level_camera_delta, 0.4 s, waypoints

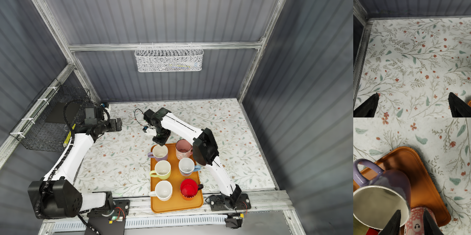R -89 763 445, -3 100 2, 41 0 91, 27. L -367 656 505, -4 71 71, 100 1 4, 90. Camera 874, -1 77 64, 100 1 0

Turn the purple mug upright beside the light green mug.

R595438548526545528501 L500500500500500500501
